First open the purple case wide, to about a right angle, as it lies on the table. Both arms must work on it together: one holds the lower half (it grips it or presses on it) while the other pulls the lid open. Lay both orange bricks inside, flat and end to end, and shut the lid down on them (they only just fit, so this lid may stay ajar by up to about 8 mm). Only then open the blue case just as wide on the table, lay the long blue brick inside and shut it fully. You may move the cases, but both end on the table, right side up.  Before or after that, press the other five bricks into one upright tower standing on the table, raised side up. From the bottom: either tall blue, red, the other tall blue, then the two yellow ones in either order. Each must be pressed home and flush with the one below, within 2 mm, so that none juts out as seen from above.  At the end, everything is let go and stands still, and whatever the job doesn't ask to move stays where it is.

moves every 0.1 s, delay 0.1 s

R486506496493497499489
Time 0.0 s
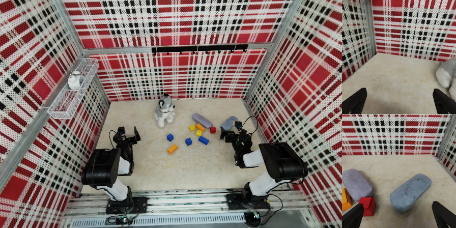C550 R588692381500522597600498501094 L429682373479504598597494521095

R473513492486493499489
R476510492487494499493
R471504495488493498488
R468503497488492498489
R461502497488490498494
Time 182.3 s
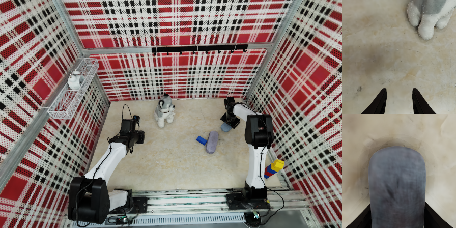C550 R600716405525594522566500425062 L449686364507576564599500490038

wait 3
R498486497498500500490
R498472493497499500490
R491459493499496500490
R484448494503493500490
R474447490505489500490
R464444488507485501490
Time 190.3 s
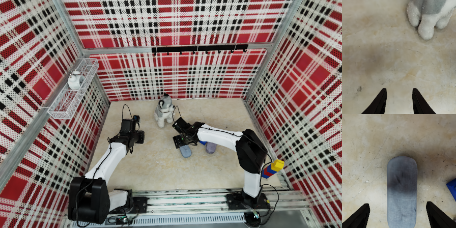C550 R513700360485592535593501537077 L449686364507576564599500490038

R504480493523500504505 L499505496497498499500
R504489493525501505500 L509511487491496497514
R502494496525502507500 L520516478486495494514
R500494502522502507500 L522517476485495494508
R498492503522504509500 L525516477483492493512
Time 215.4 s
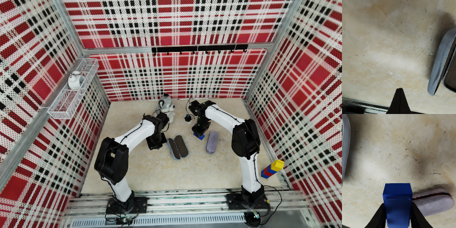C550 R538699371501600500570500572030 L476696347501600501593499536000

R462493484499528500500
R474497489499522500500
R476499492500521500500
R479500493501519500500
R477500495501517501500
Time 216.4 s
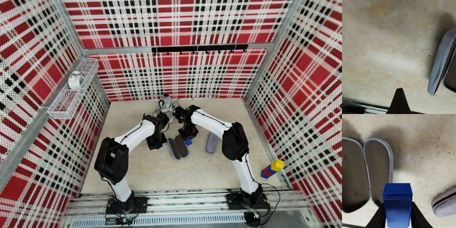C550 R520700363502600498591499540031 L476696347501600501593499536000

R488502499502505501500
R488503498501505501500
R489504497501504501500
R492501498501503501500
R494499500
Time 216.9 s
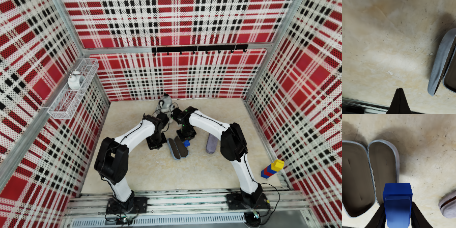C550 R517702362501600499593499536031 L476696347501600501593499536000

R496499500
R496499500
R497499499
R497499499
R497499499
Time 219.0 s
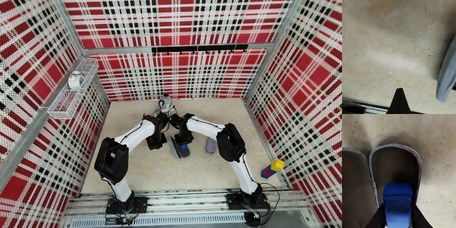C550 R514712361499600500594500535031 L476697347501600501593499536000

R505509500499500499500
R505507501
R504505501
R504504501499500499514
R504504500499500499509
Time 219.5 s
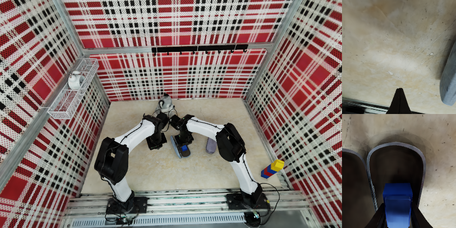C550 R514714360499600500594500535032 L476697347501600501593499536000

R504504500499500499505
R504503500
R504503500
R503503500
R503502500
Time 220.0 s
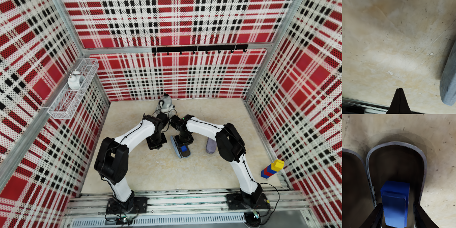C550 R514714360500600500594500535040 L476697347501600501593499536000

R503501500
R502501500
hold
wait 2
R504487497499500498500
R508474493497500497500
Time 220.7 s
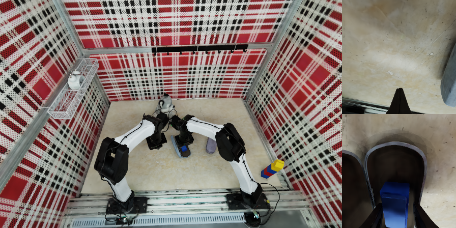C550 R515715360500600499594500535040 L476697347501600501593499536000

R504461497499500499500
R498450504503500502500
R500444508508501506500
R507441509511501509500
R510446507511501509500
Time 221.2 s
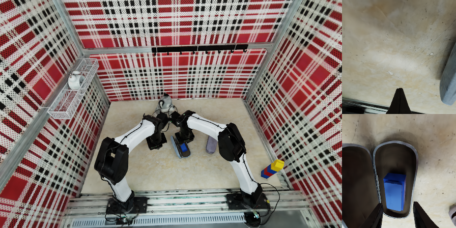C550 R516706361500600499594500535040 L476697347501600501593499536000

R521451510515501511500 L513502503499499501500
R527461512518502512500 L526505506497498502500
R525472511516502511500 L529504508498498502500
R524471517519502511500 L532498512501499500500
R523470520522501512500 L530491513503499498500
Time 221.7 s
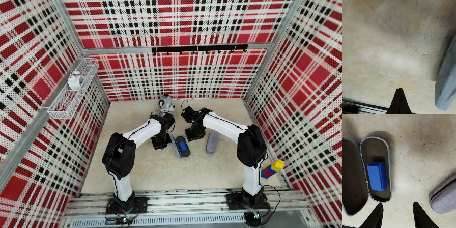C550 R528696362492599509595505531040 L483700348499600497594502535000

R527472517522501510500 L531489515504500498500
R531470517523502509500 L523498512504500497500
R531468519524502508500 L513509508503499498500
R534471518524502507500 L507516507503499498500
R536471517524503506500 L505519505501499499500
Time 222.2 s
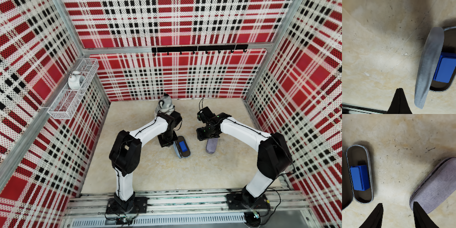C550 R543693364484595526596508528040 L491699352501600501594499535000

R536471518524503505500 L504519503
R536471518525503504500 L503516502500499500500
R523473517521501503500 L503511501
R524474515520501501500 L506507503
R528475515521502501500 L509505504
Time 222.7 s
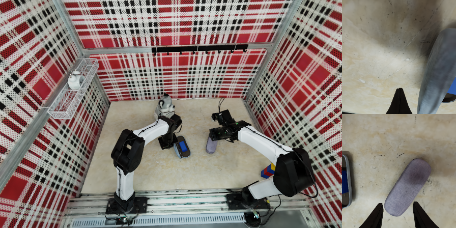C550 R559690366483589543597507523040 L491706352501600499593500536000

R537476512522503500500 L512505504
R527476512519503500500 L511502504500500500500
R523478511516502500500 L514499507
R525483509514503499500 L518496509
R522487505512503499500 L515495507
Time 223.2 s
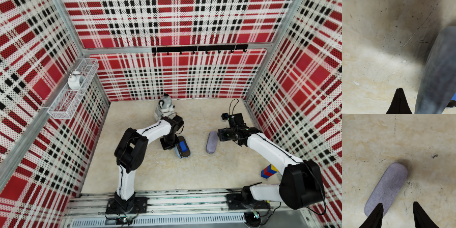C550 R572689367488583555598502519040 L494708353500600498593501536000

R513484506511501500500 L518496506
R500480509511499501500 L519495506500500501500
R496479510510498501500 L522494508
R495481509509499502500 L523494508
R496481508509499502500 L520494507
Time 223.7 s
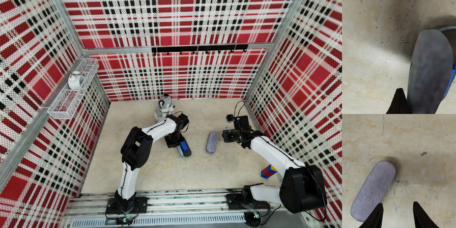C550 R578691366491582557599500516040 L501708355500600499593501535000

R496481508509499502500 L519495507
R496483507508499501500 L519497507
R497489505505499501500 L520498507
R498496503 L519498506
R498499501 L518498506
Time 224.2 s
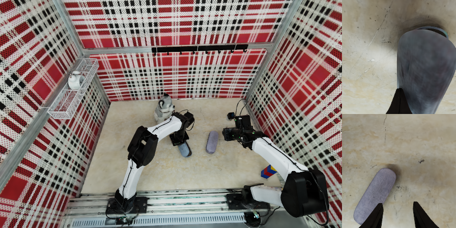C550 R578686368490577563599500516040 L508707358499600498593501536000

L514497505
L509497503
L507496503
L508495502500500500500
L510495504501500499500
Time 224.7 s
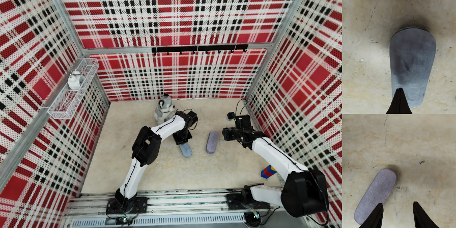C550 R578686369490577563599500516040 L512707360500600499593501536000

L511495504
L509496503
L507497502
L504498500
L503498499
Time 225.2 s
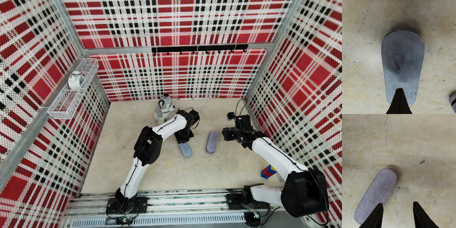C550 R578686369490577563599500516040 L514706361501600500593500536000

L503498500
L503498500
L502499500
hold
hold
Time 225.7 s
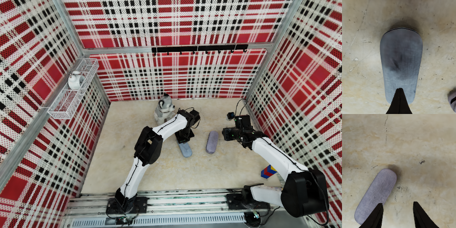C550 R578686369490577563599500516040 L515705361500600500593500536000

hold
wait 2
R500500500500500500540 L497485501502501498514
R500500501500500500540 L494471501504502497511
R500500501500500500537 L494471502504502497507
R500500500500500500516 L488459505508505493523
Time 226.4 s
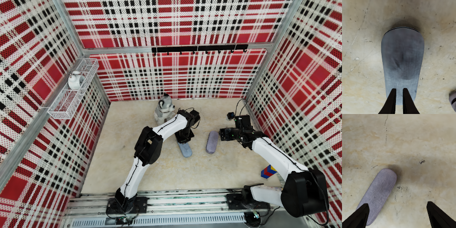C550 R578686369490577563599500516082 L514705361500600499593500536012

R500500500500500500509 L483450510513508490524
L482453510513507490513
L475457513515508490522
L471465514517510491522
L472474511515510493512
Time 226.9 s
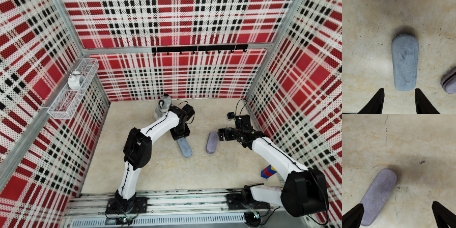C550 R578686369490577563599500516094 L508692362508599509595490530050

L469474513518511493516
L468473515520512493516
L468476513519511495509
L465476515521511496511
L464478516523512497511
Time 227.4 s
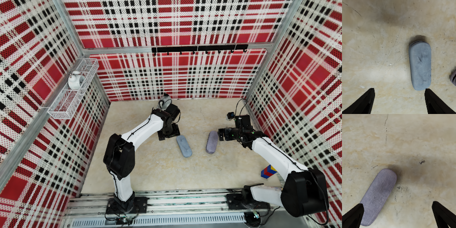C550 R578686369490577563599500516094 L493687362514597521596482520074

L465482513522511499506
L463481514523511500507
L463481516525511501507
L464483515523510502500
L462483515524510504500
